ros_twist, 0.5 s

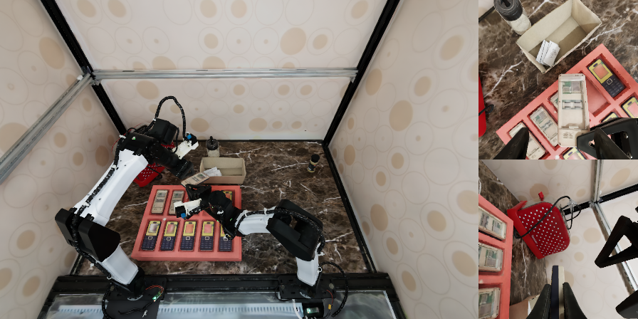R 307 131 194, 65 76 -6, 28 -17 94, 14. L 357 140 257, 35 -30 -89, -65 -76 0, 64. Camera -129 -55 885, 64 -1 -77, -1 -100 0

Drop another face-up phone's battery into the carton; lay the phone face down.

right_twist: {linear: {x: 0.000, y: 0.000, z: 0.000}, angular: {x: -0.40, y: -0.48, z: 0.01}}
right_gripper: {position: 0.000}
left_twist: {linear: {x: -0.019, y: -0.024, z: -0.005}, angular: {x: 0.00, y: 0.00, z: 0.00}}
left_gripper: {position: 0.064}
